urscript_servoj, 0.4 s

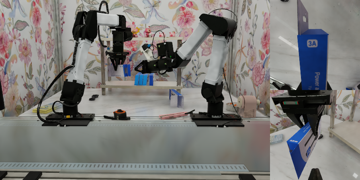R joints 50 81 32 38 -6 4, 259 29 190, 54 82 -19, 82 -56 -8, 0. L joints -30 109 109 -88 -3 -68, 315 133 187, 5 4 -100, 61 -79 0, 21. Camera -1071 -17 333, 98 4 -19, 4 -100 -1
servoj([0.8804, 1.4149, 0.5600, 0.6624, -0.0994, 0.0632]) # right
rq_move(255) # right
servoj([-0.5263, 1.9093, 1.9065, -1.5434, -0.0500, -1.1819]) # left
rq_move(198) # left

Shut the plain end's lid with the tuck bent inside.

servoj([0.7918, 1.5096, 0.6179, 0.6999, -0.3772, -0.0036]) # right
rq_move(200) # left
